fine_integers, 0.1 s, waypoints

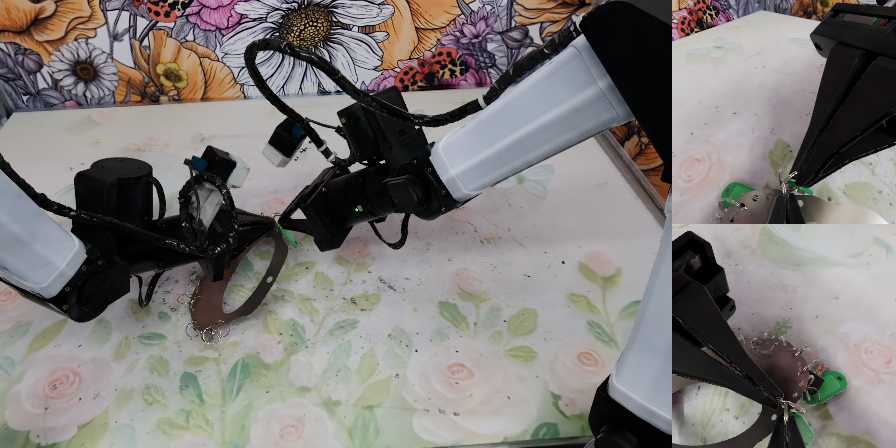R 315 4 73, 31 76 -57, 89 -45 -12, 1. L 314 39 68, 48 -82 -31, -86 -51 3, 2. Camera -137 -39 512, 71 -3 -71, -6 -100 -2
31463,398,7283,-20579,-11784,-9711,144,31357,3922,6765,18787,-10456,13388,205

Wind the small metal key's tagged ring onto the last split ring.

31027,191,7846,-20468,-11858,-9833,0,31457,4000,6778,18817,-10430,13422,0
